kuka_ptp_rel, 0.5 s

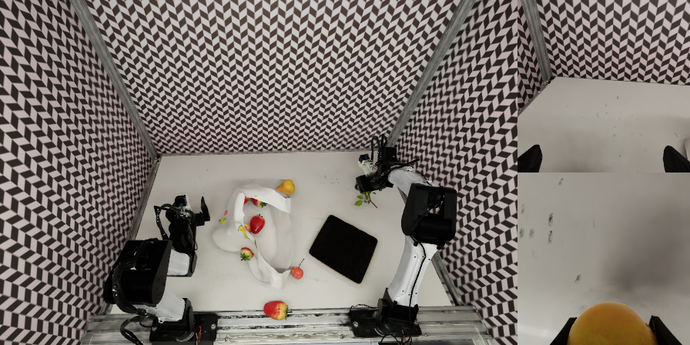R joints -11 120 88 -34 -10 -22, 487 -372 56, 42 7 -91, 20 -98 2, 52. L joints -2 90 13 72 -9 -1, 373 321 142, 99 12 -10, 12 -99 1, 92. Camera -108 65 889, 63 0 -77, -2 -100 -2

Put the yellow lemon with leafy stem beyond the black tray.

R: PTP_REL {A1 -1.62, A2 2.35, A3 0.45, A4 1.87, A5 -1.04, A6 -1.00}
R: GRIP(11.6)
